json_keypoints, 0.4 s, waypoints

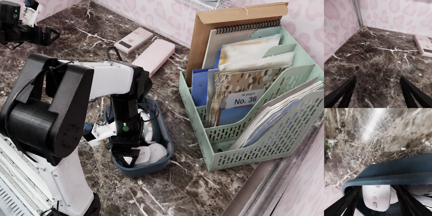R 217 -253 46, -15 -16 -98, 78 59 -22, 71. L 389 354 76, 86 17 -48, 23 -97 7, 89. Camera -39 -567 691, 51 41 -75, 64 -77 1
{"right": {"points": [235.2, -233.8, 163.0, 182.4, -280.0, 55.7, 252.6, -226.2, 36.2]}, "left": {"points": [286.1, 333.1, 133.6, 401.8, 301.0, 79.1, 376.3, 407.0, 72.0]}}

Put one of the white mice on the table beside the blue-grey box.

{"right": {"points": [235.2, -233.9, 162.7, 191.9, -274.2, 53.1, 243.4, -234.8, 38.4]}, "left": {"points": [286.2, 333.2, 133.7, 402.0, 301.2, 79.4, 376.4, 407.1, 72.2]}}
